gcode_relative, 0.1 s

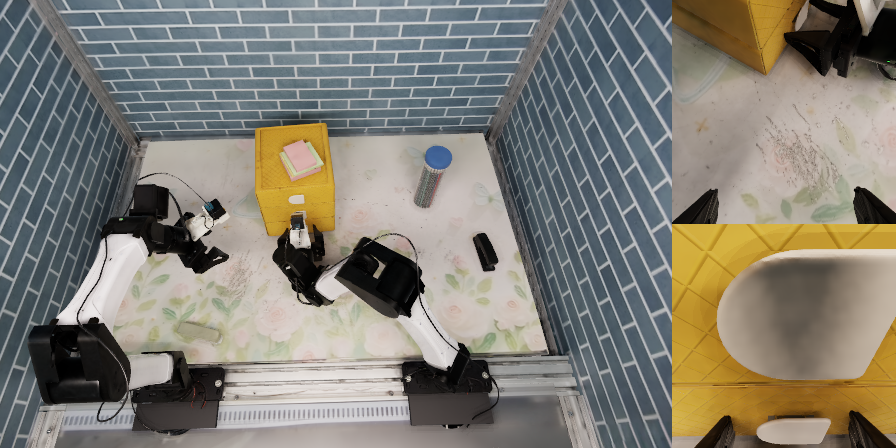R 380 33 43, 94 7 -32, 8 -100 2, 69. L 286 226 157, 30 -47 -83, -82 -57 2, 84. Camera -144 -44 986, 50 -2 -87, -3 -100 0

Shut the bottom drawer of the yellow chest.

T1 G91 G1 X-10.4 Y-2.7 Z2.5 A0.0 B0.0 C-0.7 S69.7
T2 G91 G1 X0.0 Y0.0 Z0.0 A0.0 B0.0 C0.0 S83.5
